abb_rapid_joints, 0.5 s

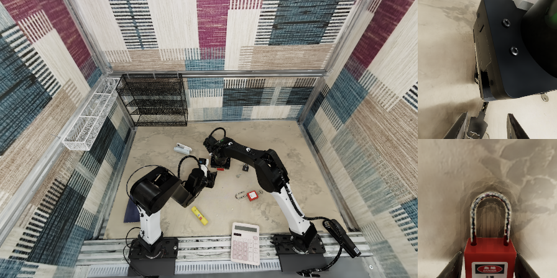R joints 41 138 114 -58 9 48, 391 -1 14, 18 -4 -98, -14 -99 2, 51. L joints -37 108 29 52 0 -25, 335 50 37, 70 -53 -47, -39 -84 37, 40. Camera -118 64 884, 63 0 -77, -3 -100 -2
T_ROB_R: MoveAbsJ [41.4,138.4,113.6,-57.8,9.5,48.2], vmax, fine, tool0;
T_ROB_R: g_MoveTo 51.5;
T_ROB_L: MoveAbsJ [-37.0,108.3,28.9,51.7,-0.5,-24.8], vmax, fine, tool0;
T_ROB_L: g_MoveTo 39.7;

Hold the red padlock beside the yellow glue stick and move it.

T_ROB_R: MoveAbsJ [39.9,124.8,106.8,-65.4,5.9,22.1], vmax, fine, tool0;
T_ROB_R: g_MoveTo 61.5;
T_ROB_L: MoveAbsJ [-39.0,79.9,20.4,35.3,9.9,-9.0], vmax, fine, tool0;
T_ROB_L: g_MoveTo 40.4;
